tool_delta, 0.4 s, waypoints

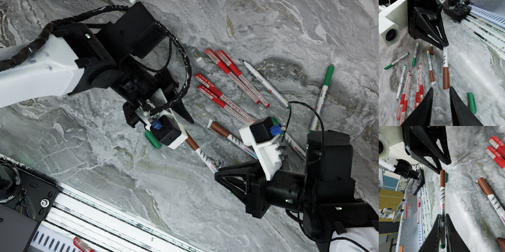R 59 670 11, -84 50 21, 54 71 45, 9. L -15 662 100, 62 63 -47, -73 26 -63, 28. Camera 746, 0 99 14, 100 0 0

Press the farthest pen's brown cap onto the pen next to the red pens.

R558500543464512506491 L437488346537490470501
